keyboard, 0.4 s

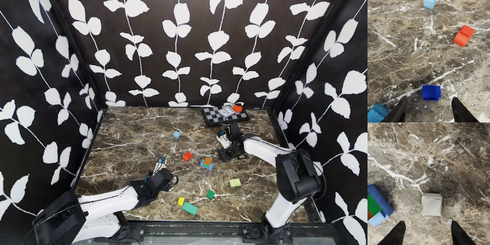R 229 840 469, -14 96 26, 91 2 42, 59. L -87 825 354, 14 70 70, 98 -1 -19, 58. Camera 898, 1 77 64, 100 -1 0

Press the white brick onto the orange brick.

R> a1 L> a1 x1
